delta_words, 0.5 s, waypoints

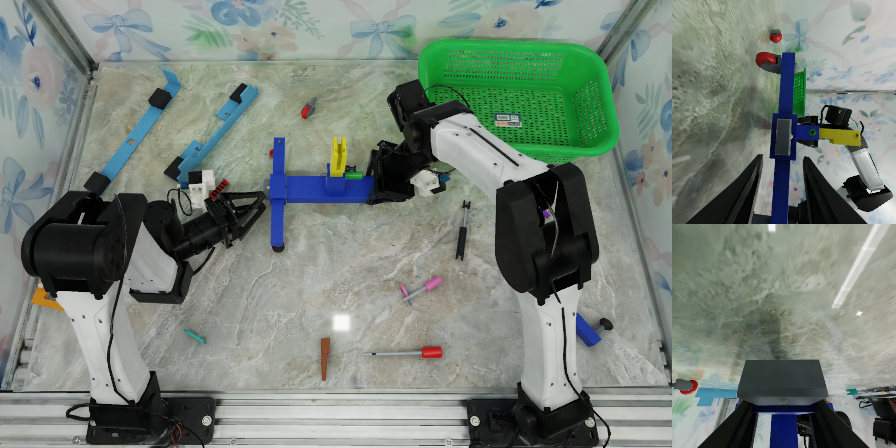R 61 800 413, -47 88 -2, 3 -1 -100, 46. L -153 785 377, 81 12 57, 13 -99 3, 43. Camera 844, -1 92 39, 100 1 0

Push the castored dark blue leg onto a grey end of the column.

R tipaway 0 close 45 L left 2 up 4 tipaway 1 open 1
